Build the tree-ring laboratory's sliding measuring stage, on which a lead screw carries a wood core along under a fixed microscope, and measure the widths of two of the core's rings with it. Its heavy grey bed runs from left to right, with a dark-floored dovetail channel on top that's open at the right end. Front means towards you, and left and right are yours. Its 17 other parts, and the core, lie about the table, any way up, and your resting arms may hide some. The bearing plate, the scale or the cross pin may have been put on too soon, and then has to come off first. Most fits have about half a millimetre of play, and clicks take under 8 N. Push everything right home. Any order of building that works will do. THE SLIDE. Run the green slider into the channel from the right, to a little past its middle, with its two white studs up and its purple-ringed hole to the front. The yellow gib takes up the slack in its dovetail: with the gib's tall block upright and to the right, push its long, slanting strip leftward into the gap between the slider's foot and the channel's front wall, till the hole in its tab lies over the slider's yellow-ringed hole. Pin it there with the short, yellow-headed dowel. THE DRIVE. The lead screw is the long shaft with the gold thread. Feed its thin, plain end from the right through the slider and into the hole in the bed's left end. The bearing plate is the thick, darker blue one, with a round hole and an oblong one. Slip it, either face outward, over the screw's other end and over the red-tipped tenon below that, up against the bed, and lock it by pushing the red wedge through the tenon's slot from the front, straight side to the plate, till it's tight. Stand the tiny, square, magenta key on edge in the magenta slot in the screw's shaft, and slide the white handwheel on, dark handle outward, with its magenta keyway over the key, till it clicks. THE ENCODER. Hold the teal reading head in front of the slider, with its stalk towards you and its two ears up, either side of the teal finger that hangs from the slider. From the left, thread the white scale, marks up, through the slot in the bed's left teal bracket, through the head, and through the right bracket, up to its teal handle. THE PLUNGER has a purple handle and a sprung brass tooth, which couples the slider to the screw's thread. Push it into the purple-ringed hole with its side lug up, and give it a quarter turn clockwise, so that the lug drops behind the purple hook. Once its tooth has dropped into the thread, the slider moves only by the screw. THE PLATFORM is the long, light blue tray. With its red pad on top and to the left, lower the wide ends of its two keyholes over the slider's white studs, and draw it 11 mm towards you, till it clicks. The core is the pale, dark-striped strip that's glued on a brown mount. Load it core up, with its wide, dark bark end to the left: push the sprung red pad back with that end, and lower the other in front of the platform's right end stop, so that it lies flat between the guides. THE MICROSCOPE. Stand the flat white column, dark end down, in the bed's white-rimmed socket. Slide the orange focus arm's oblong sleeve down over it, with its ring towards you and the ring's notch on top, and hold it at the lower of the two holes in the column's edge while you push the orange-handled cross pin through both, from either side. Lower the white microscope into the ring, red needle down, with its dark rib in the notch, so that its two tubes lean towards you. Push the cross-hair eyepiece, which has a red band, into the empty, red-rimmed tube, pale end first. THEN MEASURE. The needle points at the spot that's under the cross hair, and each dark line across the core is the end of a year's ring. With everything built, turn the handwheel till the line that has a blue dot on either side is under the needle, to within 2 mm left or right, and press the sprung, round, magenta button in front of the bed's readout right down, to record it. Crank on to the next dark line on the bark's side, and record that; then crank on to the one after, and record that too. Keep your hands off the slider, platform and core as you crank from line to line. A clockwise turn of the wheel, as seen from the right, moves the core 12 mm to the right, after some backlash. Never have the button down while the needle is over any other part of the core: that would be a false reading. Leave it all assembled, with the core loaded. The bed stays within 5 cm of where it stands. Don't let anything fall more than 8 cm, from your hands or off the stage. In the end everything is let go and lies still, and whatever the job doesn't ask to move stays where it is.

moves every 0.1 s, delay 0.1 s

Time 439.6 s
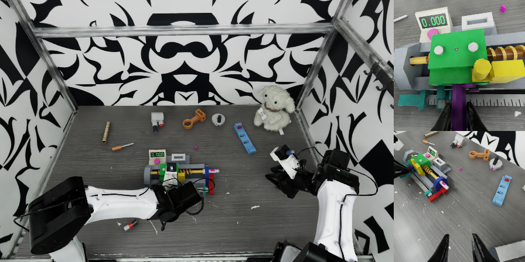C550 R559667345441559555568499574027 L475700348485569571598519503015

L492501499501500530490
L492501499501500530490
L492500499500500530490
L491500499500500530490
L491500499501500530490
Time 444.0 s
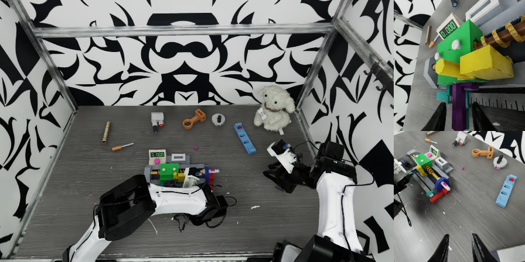C550 R557667350439563548565504576027 L476699347446549569570572504029

R497503534485505493500 L501484495
R494503536485505492500 L499483496498498499500
R491507539485505492500 L497480498497498497500
R490511538485507491500 L495478500496497495500
R488512539485507490500 L492476501495496494500
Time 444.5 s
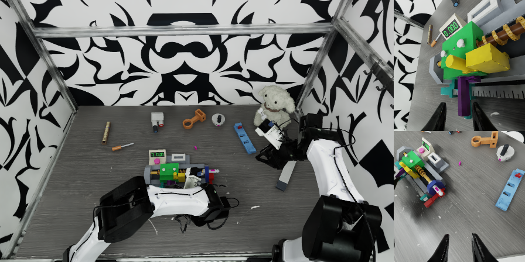C550 R553668364444575536565513574027 L476695344445551567570572503029

R485513538487507490500 L490475502494497493500
R483515536488508489500 L488475503493496493500
R481516534489508489500 L487475502492497493500
R479518533491508489500 L484474499490497492500
R477519532492508489500 L481473498489498491500
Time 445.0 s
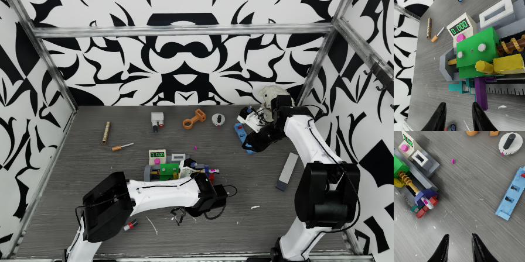C550 R544673379454585525569517570027 L473687344447560560576565502029

R477520530493508489500 L479471497488498490500
R474520529494508489500 L477471494487499489500
R473521527495508489500 L477473492487500489500
R472522525496508489500 L476474490486501488500
R471523523497508489500 L477475488487502488500
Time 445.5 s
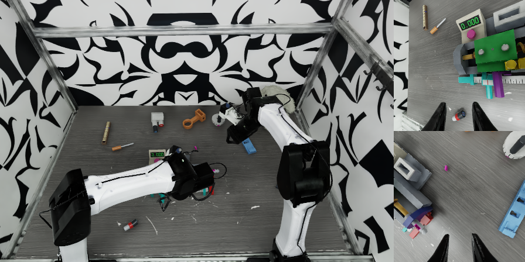C550 R531680389465592519574514565027 L466675343456574550585552498029

R471524521498508490500 L478476487488503487500
R470524520498508490500 L479476486489504486500
R469524518499508490500 L480478485490506486500
R468525517500508490500 L481479485491507485500
R468526514501508490500 L483481484491508485500
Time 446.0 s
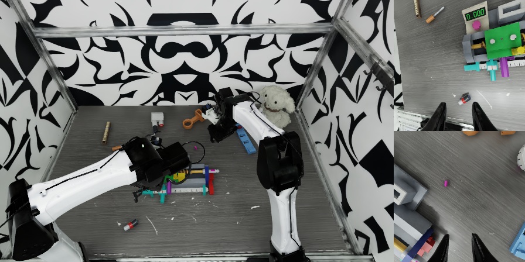C550 R518688396475595518578509562027 L458665339470586542593536493029

R480519510501507492500 L490488489493506490500
R480519509502507492500 L492497494492507491500
R477520509502507492500 L492505497491509492500
R469524511503507492500 L488507499490509490500
R476521507502505493500 L494503501494508491500
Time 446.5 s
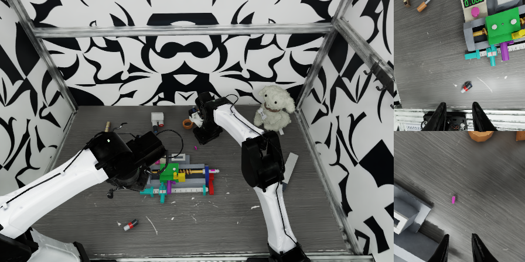C550 R507695398483597519582503558027 L451660334483593533596523485029

R488516502501504494500 L495507505493511487500
R501507503501504496500 L493515508491515485500
R505502507502504497500 L487519511491517481500
R505501508503503497500 L490517512495520478500
R504501507502503498500 L496511514501523475500
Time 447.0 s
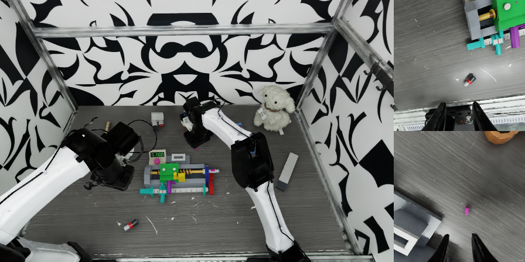C550 R499700398488597519582499557027 L440666334497599517597507476029

R503503506502502498500 L499508516505524473500
R502504504 L499504518511525473500
R501505502 L499501519516524474500
R500503501 L499497520521524476500
L498493521525523477500
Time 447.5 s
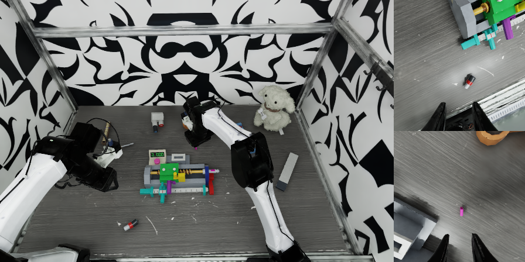C550 R500700399490597521584496555027 L432672336526596513590481462029

L496490522528521480500
L495489521531520482500
L494486520533519485500
L492485519535517487500
L492483519535515490500
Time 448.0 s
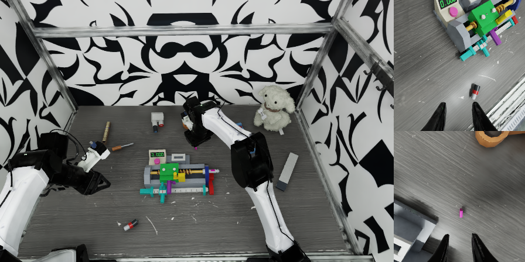C550 R500700400490597522584496555027 L426673339547583529579474445029

L493483517534514492500
L495482516531513495500
L499484514525510496500
L500485512522509498500
L498486511521507498500
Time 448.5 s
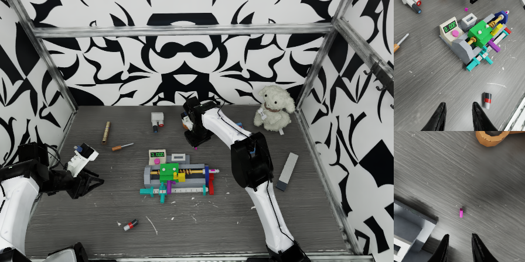C550 R500701399490597522584496555027 L422672341556571543573483434029

L495486510522506499500
L494487510522505499500
L495487509521506499500
L497487509518505499500
L499488509515505499500
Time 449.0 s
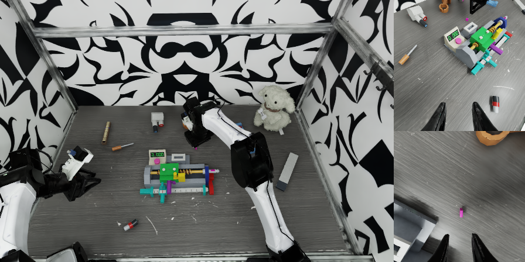C550 R500701399490597521584496555027 L419671342558564551571491430029

L501489508512505500500
L501490507511504500500
L501491507510503500500
L501491507510503499500
L501492506508502499500
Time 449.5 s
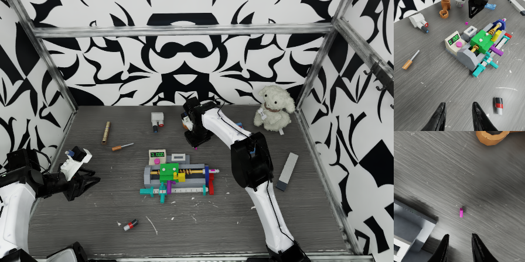C550 R500701399490597521584496555027 L419669343559560553569496428029

L500494504506502500500
L500497503503501500500
hold
hold
hold
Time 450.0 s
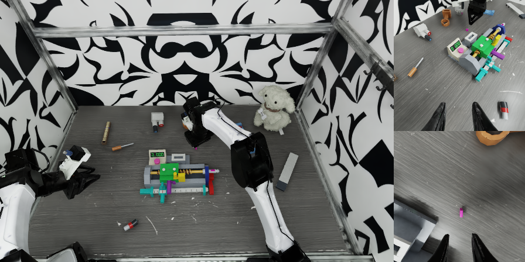C550 R500701399490597521584496555027 L419668345561556556568501426029

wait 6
R499508504500502500500
R498516507500503500500
R498520508500504500500
R497525509500504500500
R498526508500504500500
R498523507500503500500
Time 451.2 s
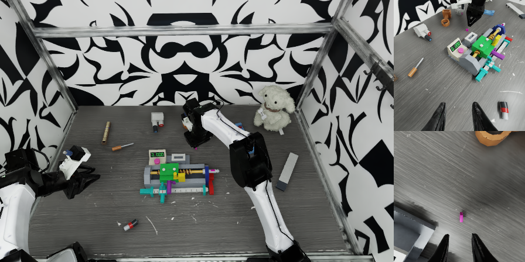C550 R499704401490597522585497553027 L419668345561556556568501426029

R499521506
R499518506
R500519505
R500520504
R500521505
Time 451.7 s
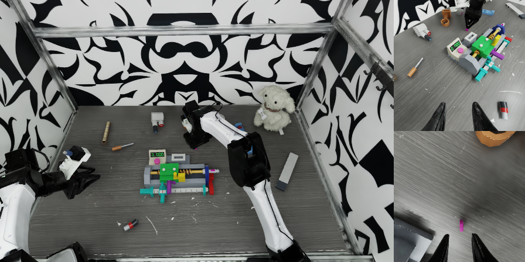C550 R499707402490597523585497552027 L419668345561556556568500426029

R500520504
R501518503
R501514502
R501512502
R501512502
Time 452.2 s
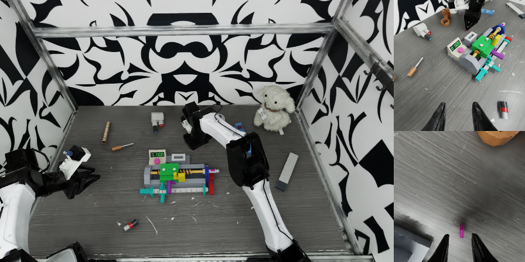C550 R498709403490597523585497552027 L419668345561557556568500426029

R502512502
R502511501
R502507501
R501502501
hold
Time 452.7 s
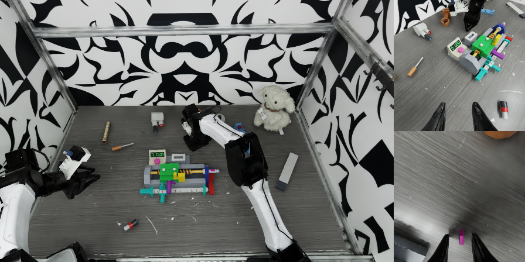C550 R498712403491597522586497551027 L419668345560557556568500426029

hold
hold
R500500500500500500473
R500500500500500500473
R500500500500500500490
